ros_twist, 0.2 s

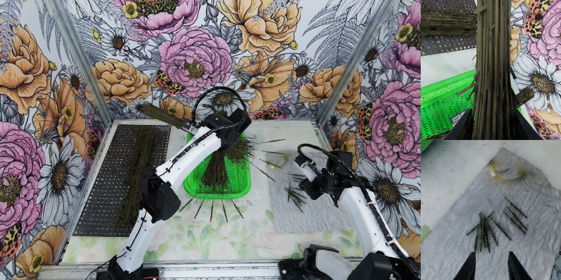R 263 -334 142, 52 9 -85, 48 -85 21, 37. L 427 44 250, 69 38 -61, 72 -43 55, 46. Camera -134 60 865, 65 -5 -76, -6 -100 2

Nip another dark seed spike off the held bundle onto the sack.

right_twist: {linear: {x: -0.046, y: 0.128, z: 0.048}, angular: {x: -0.10, y: -0.07, z: 0.31}}
right_gripper: {position: 0.039}
left_twist: {linear: {x: 0.000, y: 0.000, z: 0.000}, angular: {x: 0.00, y: 0.00, z: 0.00}}
left_gripper: {position: 0.002}
